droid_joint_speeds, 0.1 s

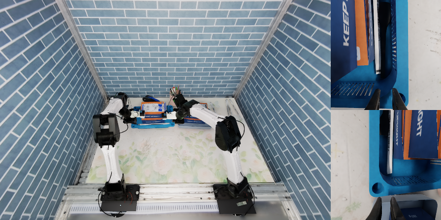R joints 33 126 107 -47 -9 -63, 427 -1 102, 25 35 -90, 95 7 29, 13. L joints 4 125 103 -66 21 93, 432 274 79, 5 -36 -93, -100 -1 -6, 16. Camera -131 69 876, 64 -1 -76, -1 -100 1

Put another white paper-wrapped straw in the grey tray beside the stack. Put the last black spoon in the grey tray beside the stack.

[-0.01, -0.02, -0.04, 0.05, -0.04, 0.00, 0.86, 0.07, -0.07, -0.03, -0.06, -0.01, 0.08, 0.84]
